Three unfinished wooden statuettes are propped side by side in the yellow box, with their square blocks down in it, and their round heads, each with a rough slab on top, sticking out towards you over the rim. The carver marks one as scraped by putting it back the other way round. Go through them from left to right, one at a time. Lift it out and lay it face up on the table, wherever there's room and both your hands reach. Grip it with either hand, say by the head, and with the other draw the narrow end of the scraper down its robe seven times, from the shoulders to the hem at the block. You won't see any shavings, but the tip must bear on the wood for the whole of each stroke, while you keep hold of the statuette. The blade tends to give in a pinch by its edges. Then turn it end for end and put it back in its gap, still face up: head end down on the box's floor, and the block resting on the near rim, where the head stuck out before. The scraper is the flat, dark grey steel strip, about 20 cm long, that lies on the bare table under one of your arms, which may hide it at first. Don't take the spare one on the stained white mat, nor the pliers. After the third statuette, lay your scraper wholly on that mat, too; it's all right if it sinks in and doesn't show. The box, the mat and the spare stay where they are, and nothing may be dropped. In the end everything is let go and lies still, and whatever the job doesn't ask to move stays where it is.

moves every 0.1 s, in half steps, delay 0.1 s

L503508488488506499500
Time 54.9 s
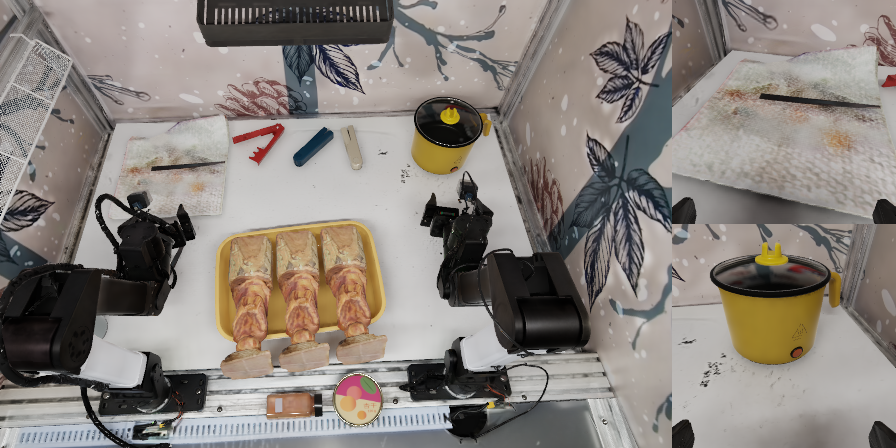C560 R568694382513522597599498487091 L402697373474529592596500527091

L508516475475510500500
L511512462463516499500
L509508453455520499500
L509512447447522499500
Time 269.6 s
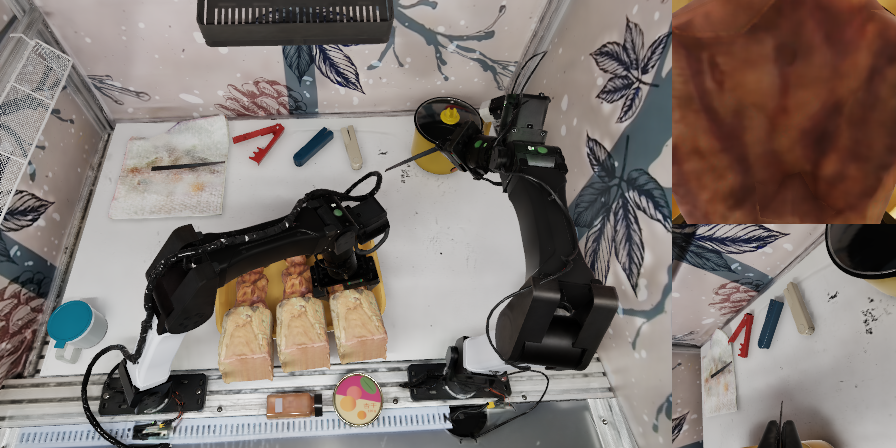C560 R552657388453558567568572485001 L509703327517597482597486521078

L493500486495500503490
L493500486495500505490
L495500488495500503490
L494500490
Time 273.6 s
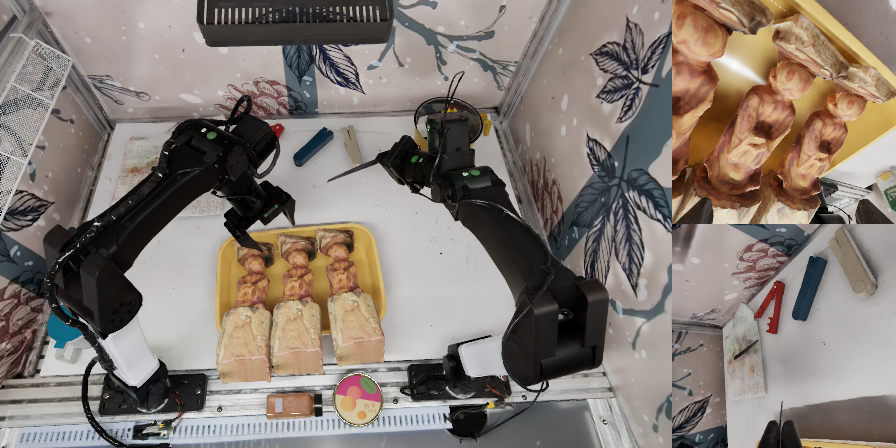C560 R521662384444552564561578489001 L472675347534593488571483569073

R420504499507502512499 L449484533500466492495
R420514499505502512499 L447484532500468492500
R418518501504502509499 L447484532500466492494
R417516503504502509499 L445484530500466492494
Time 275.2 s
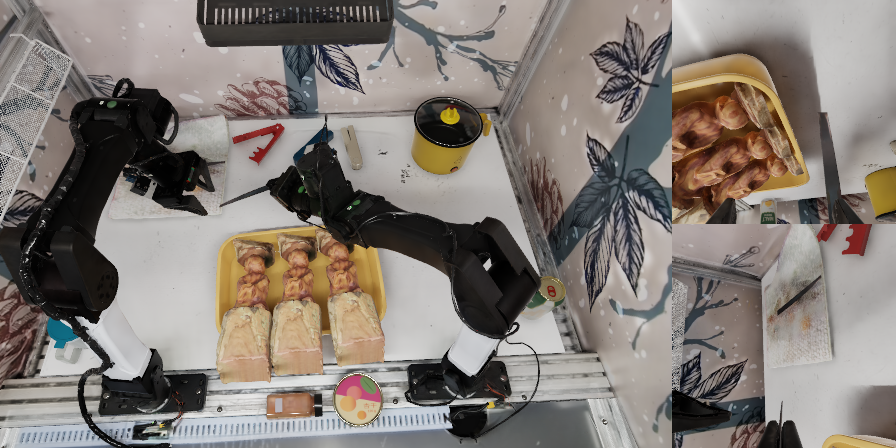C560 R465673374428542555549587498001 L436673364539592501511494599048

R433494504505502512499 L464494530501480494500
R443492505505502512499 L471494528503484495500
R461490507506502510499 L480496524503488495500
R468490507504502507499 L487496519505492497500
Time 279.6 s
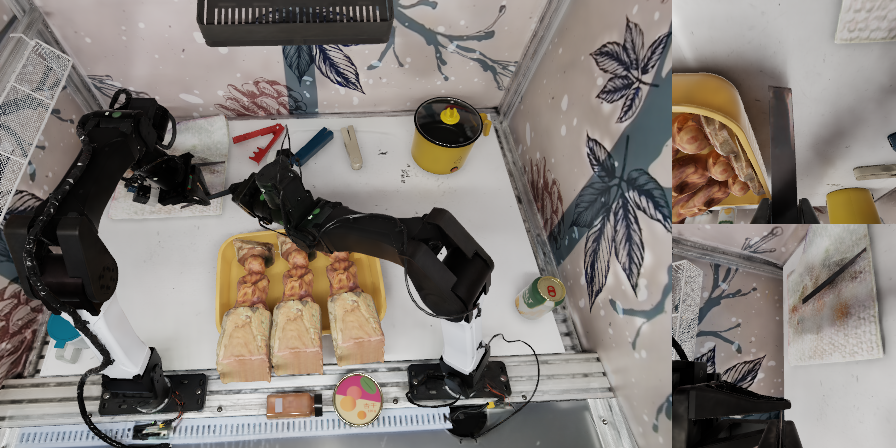C560 R447674373424534555542591501001 L433683371540591506494496600012

R502504499 L507498498
R502504499 L507496498
R502504500 L507496498
L507496498
L507496498
L507496498
L507496498
L507496498
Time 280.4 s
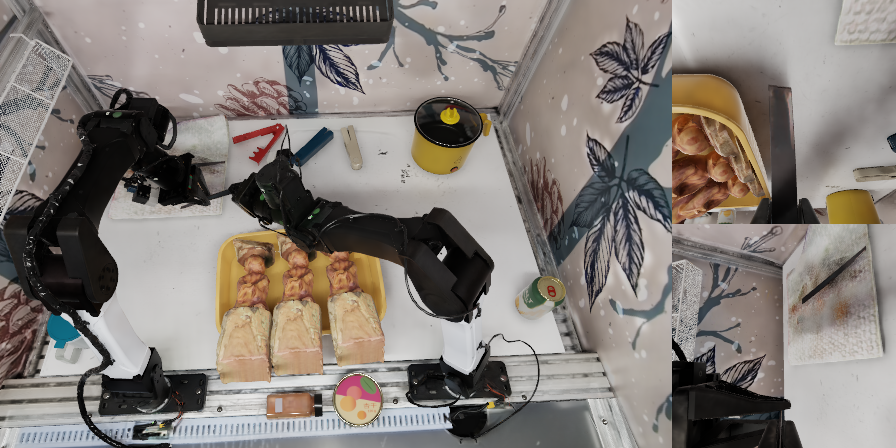C560 R447674373424535555542591501001 L433683371539592506494496600012

L507496498
L507496498
R500504498 L507498498
R500504498 L507498498
R500506498 L507498498
R500504498 L507498498
R500504498499498498529 L507498498
R500506498499498498529 L505498497
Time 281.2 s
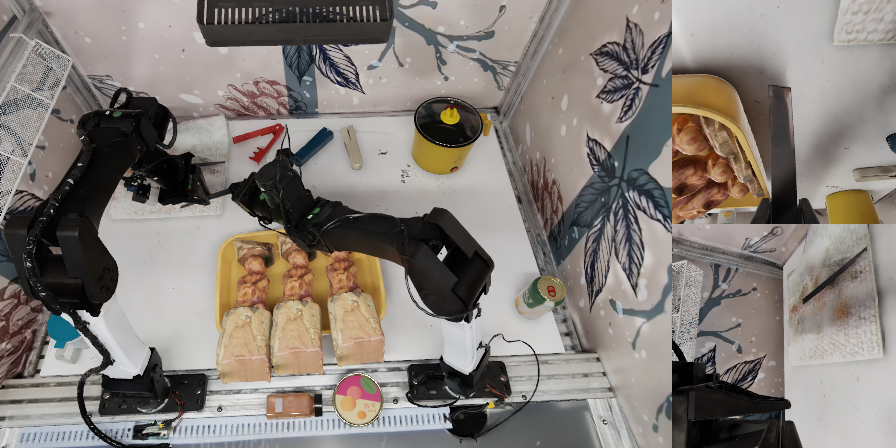C560 R447674373424535555542591501005 L433682371540592506495496600012

R500504500500500498520
R500496502 L484504506
R500496502 L484504506
R500496502 L485504504
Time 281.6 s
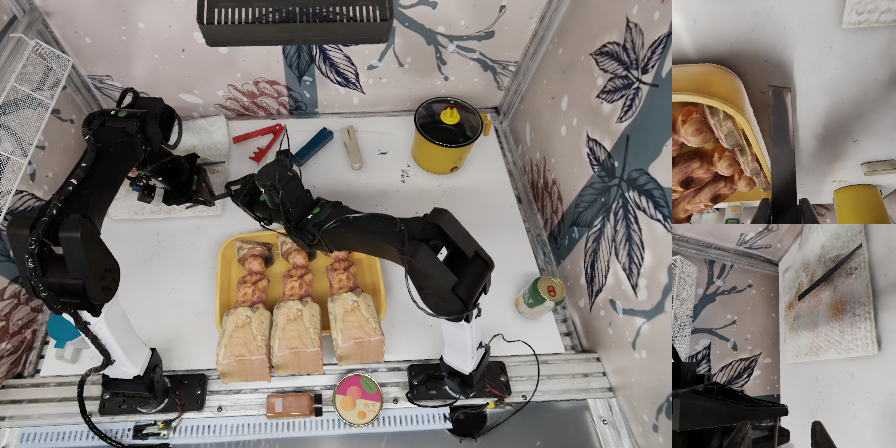C560 R447675372424536554544590501029 L436682370541591505497496600012

R519488488500502502508 L488504505
R539482474500502500508 L489504503
R562474457498502500513 L474514512500498508490
R574458450500502502510 L456524520501498515490
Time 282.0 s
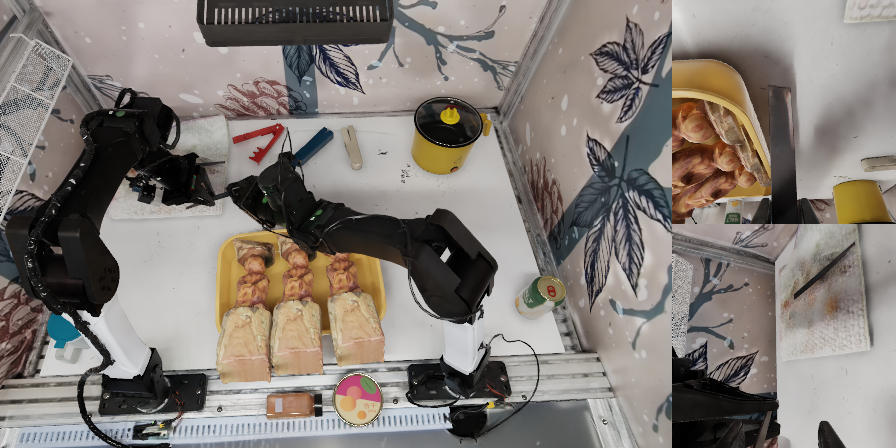C560 R450676370425539553545589500039 L436681370543590504497496600012

R569446455503502505505 L447532524500498518490
R570450455503502505506 L428548532498500526490
R570458455501502502506 L417560536496502534490
R570468457 L411564538495502536490
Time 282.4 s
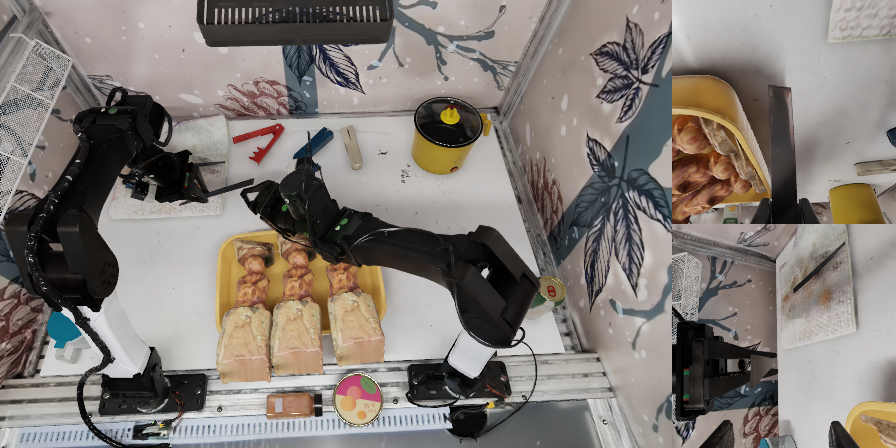C560 R460670363424538553545589500050 L431683373541591506497495600012

R560464463 L404564539495502538490
R553466470503502505500 L402562540493500537490
R548470472 L402562540493500537490
R535482482 L402566538493500537490
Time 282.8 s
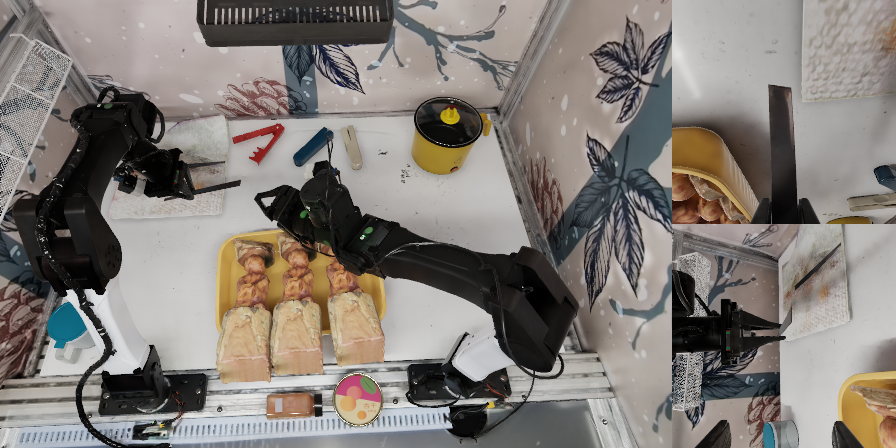C560 R468665356424537553544590501052 L420689379530595505498495600012

R521486491 L403568536491500537490
R513494497 L405568537491500537490
R511498498 L406568541493500537490
R511496498 L406570539491500537490
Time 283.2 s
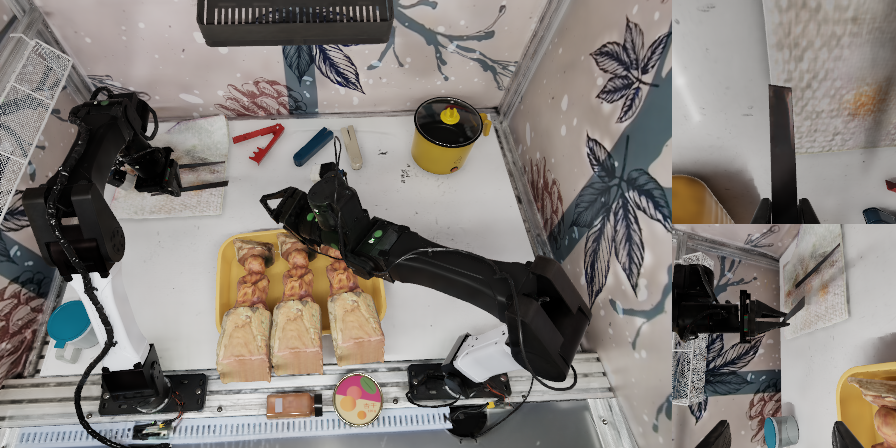C560 R470663355424537553544590501052 L409697386520598503499497600012

R511496498 L409568538493500535490
R508492500 L412570538494500534490
R506488501 L420568532493500529490
R503488503 L428564532495498528490
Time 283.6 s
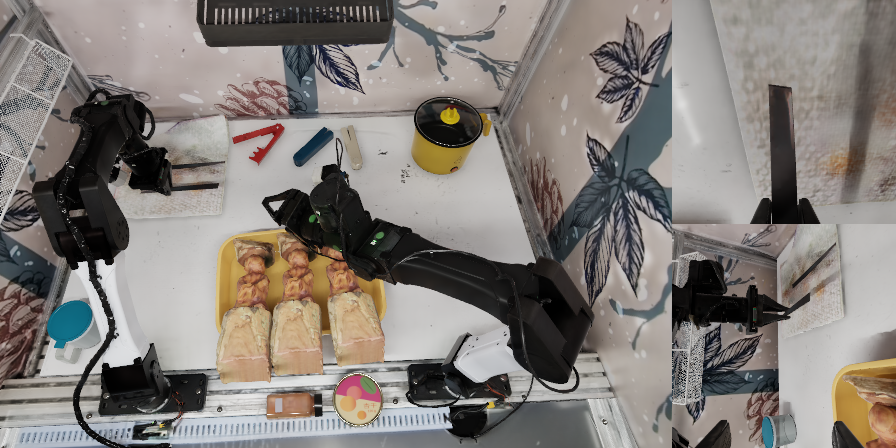C560 R471664354424537553544590500052 L400704392511599501500499600012

R501494502 L441554525496498524490
L449550516497498522490
L453546517497498520490
L455546516497498520490
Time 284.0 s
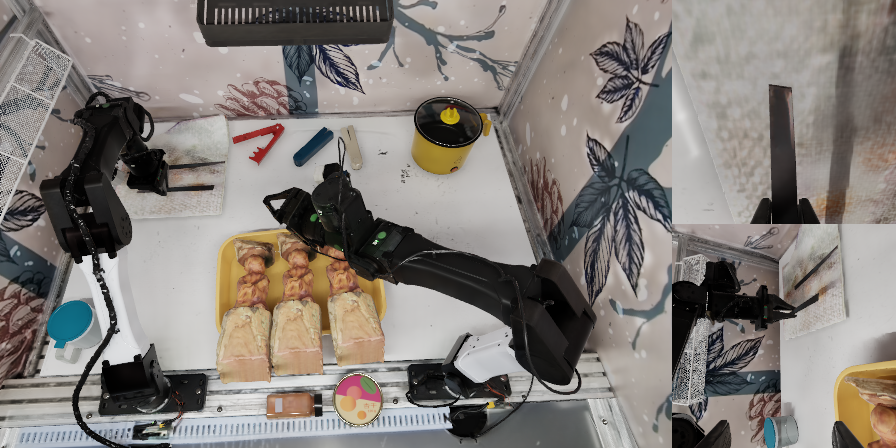C560 R472663355424537554544590501052 L395710395508600501500499600012

L457546514498498518490
L460544511498498518490
L463538509498498518490
L466538506496496516490
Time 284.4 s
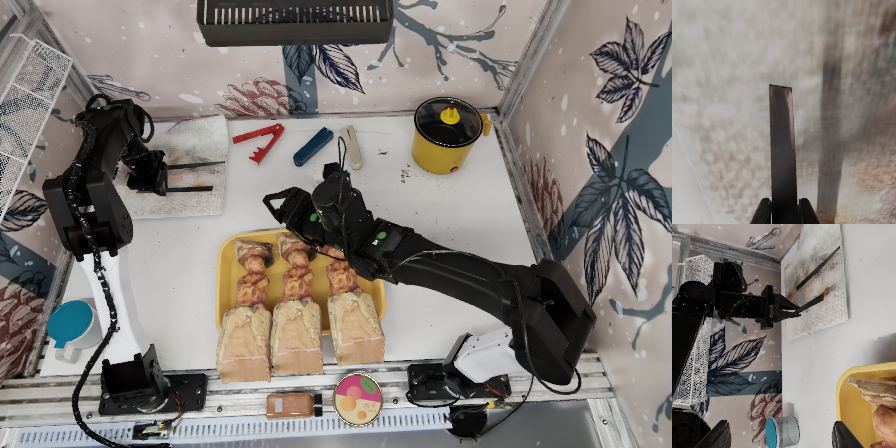C560 R472663355424536554543590501052 L393713396506600501500499600012

L467542502494496515490
L467546500494496515490
L469540501494496515490
L469536499494496515490
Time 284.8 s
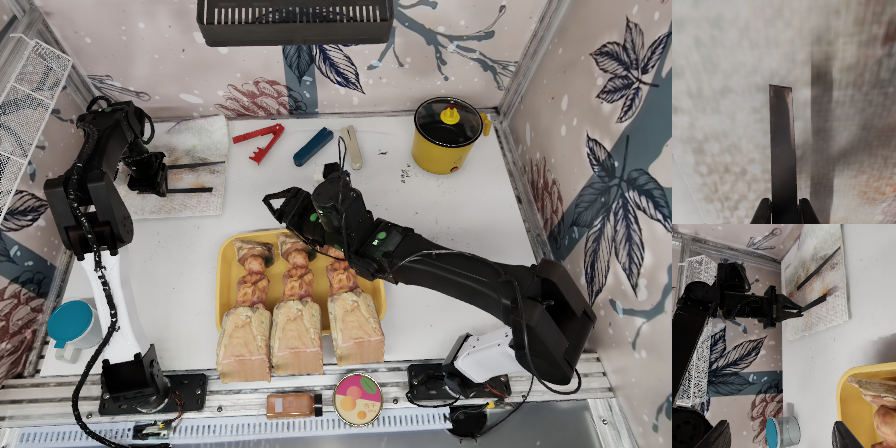C560 R472663355424536554543590501052 L393714397506600501500499600012

L472536497494496515490
L472534497494496515490
L472534497494496515490
L472534495492496515490
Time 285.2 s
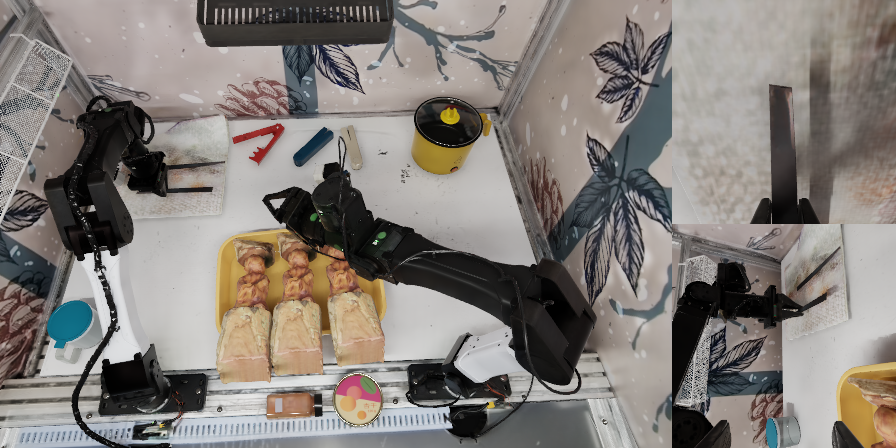C560 R472663355424536554543590501052 L392715397506600502500498600012

L475532494493498513490
L479522495495498511490
L486508497498498508490
L492498500
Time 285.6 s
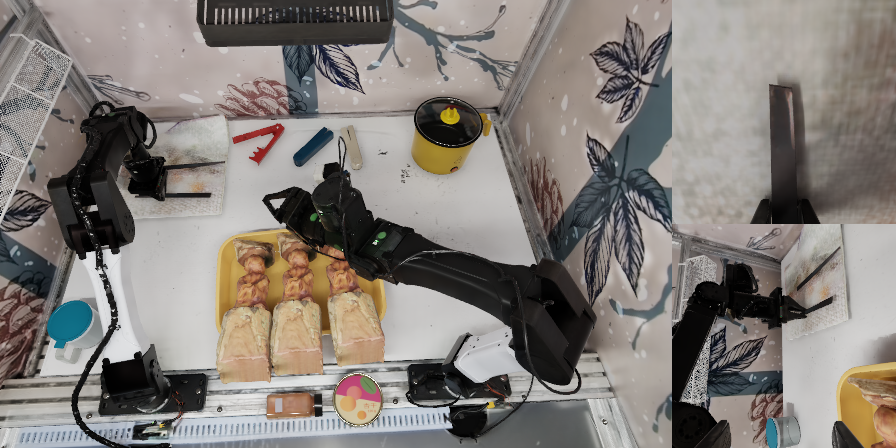C560 R472663355424536554543590501052 L390719397501600499500501600012

L498496500
hold
L502496500
L502496500
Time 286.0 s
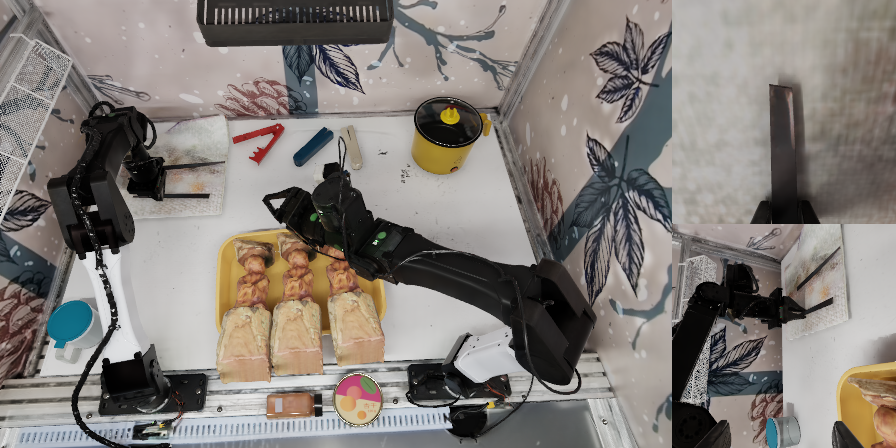C560 R472663355424536554543590501052 L389719397499600499499501600012

L502496500
hold
L502496500
L502496500
L502496500
hold
L502498500500500498519
L502498500500500498519
L502498500500500498516
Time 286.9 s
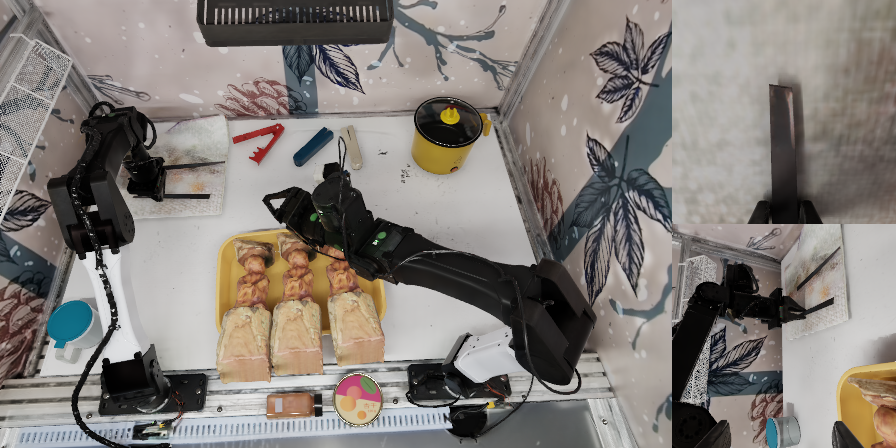C560 R472663355424536554543590501052 L389719396499600498499502600022

L501498504
L501498504
L501498504
L506482501502500500508
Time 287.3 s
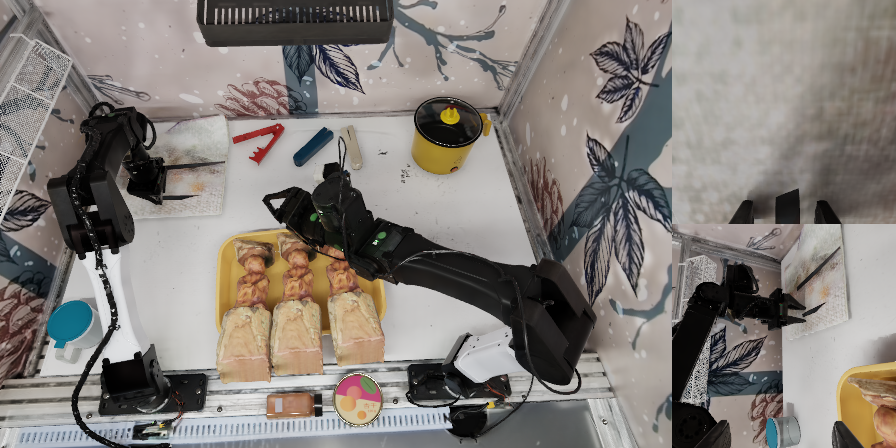C560 R472663355424536554543590501052 L389719396500600498499502600030

L513466499500500500508
L527440492500498500514
L541418483500498500510
L557402470500498500514
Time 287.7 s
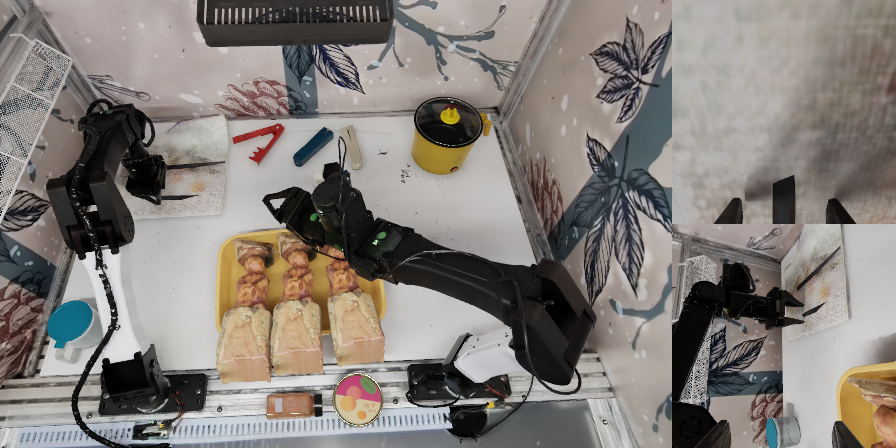C560 R472663355424536554543590501052 L389716396500600498497502600044

L572386468504500501509
L571394470506502501509
L565412468504504501505
L542452471
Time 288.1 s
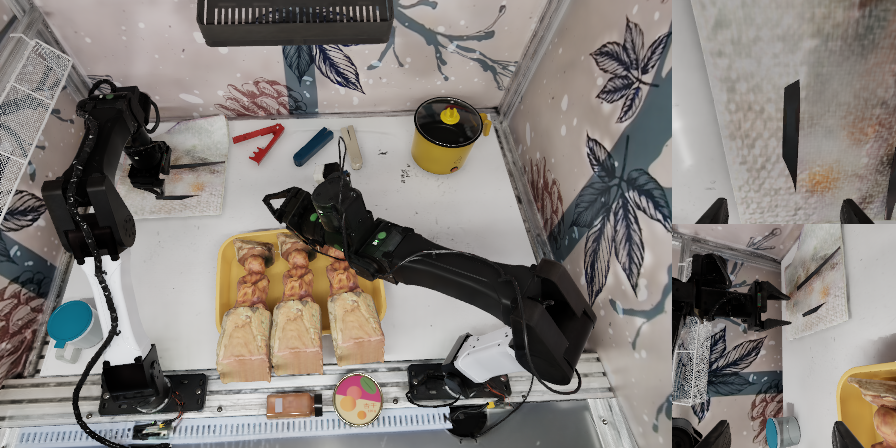C560 R472663355424536554543590501052 L398700395500600504498496600058

L522482477
L511498480494500501500
L506498483
L506498485
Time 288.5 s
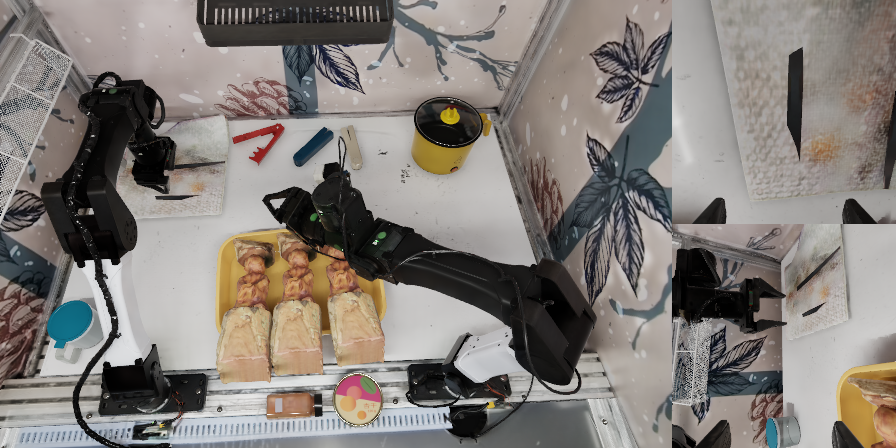C560 R472663355424536554543590501052 L402697393500600504499496600059

L507494487
L505494489
L504492491
L501492496
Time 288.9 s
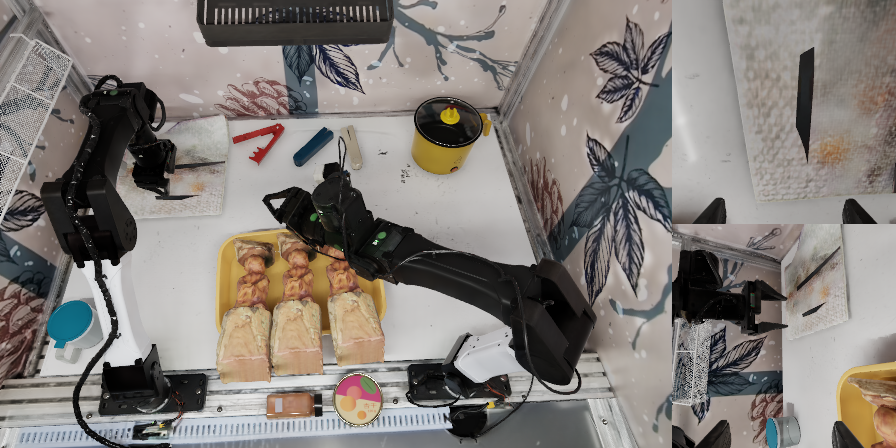C560 R472663355424536554543590501052 L402697392500600502498498600059

L500494498
hold
hold
hold
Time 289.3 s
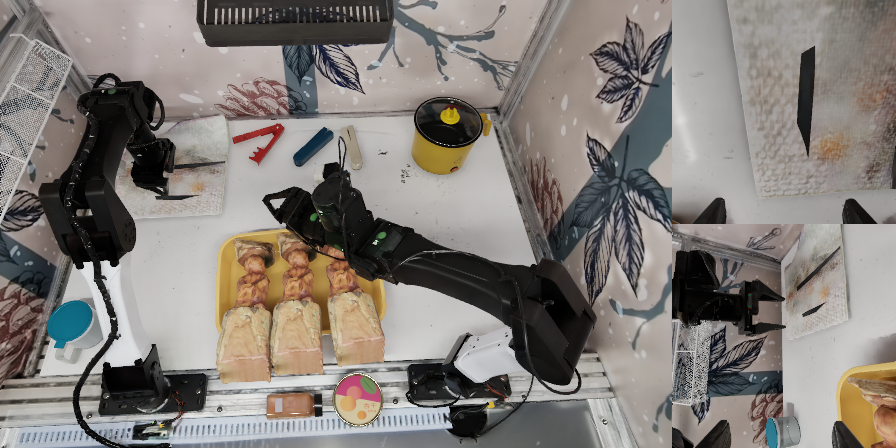C560 R472663355424536554543590501052 L402696391500600502498498600059

hold
hold
hold
hold
